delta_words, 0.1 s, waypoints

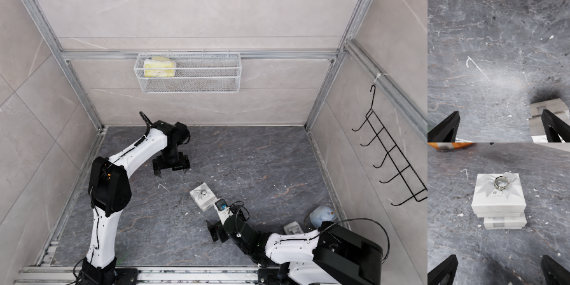R 17 813 332, -49 51 71, 82 -1 57, 94. L -172 768 496, -6 100 -4, 96 7 27, 94. Camera 880, 0 76 65, 100 0 0

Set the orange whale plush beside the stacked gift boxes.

R right 0 tipaway 0 open 1 L left 44 up 12 away 25 tipaway 2 cw 5 tipleft 1 open 1
